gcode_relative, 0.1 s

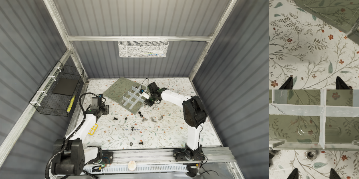R 395 -57 76, 27 33 -90, 81 -58 3, 42. L 323 296 114, 62 0 -78, 0 -100 0, 59. Camera -118 68 880, 63 -2 -77, -3 -100 0

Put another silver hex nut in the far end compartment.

T1 G91 G1 X0.1 Y0.2 Z-3.0 A-0.2 B0.1 C0.1 S42.0
T2 G91 G1 X0.0 Y0.0 Z0.0 A0.0 B0.0 C0.0 S59.6
